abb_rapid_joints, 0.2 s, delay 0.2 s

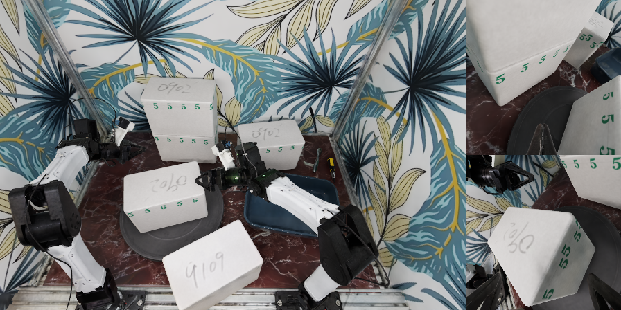R joints 32 92 66 -8 -35 20, 332 19 215, 26 85 -46, 62 -51 -59, 94. L joints 13 106 87 -36 54 31, 460 268 207, 49 -72 -49, -68 -67 30, 0. Camera -109 -55 877, 63 -1 -78, 0 -100 2
T_ROB_R: MoveAbsJ [32.1,91.7,65.8,-8.0,-35.0,19.7], vmax, fine, tool0;
T_ROB_R: g_MoveTo 93.8;
T_ROB_L: MoveAbsJ [13.4,105.8,86.6,-36.0,54.4,30.5], vmax, fine, tool0;
T_ROB_L: g_MoveTo 0.0;

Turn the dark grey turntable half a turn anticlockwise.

T_ROB_R: MoveAbsJ [31.6,91.4,65.1,-8.6,-35.5,19.3], vmax, fine, tool0;
T_ROB_L: MoveAbsJ [8.6,115.1,90.3,-40.9,50.2,39.9], vmax, fine, tool0;
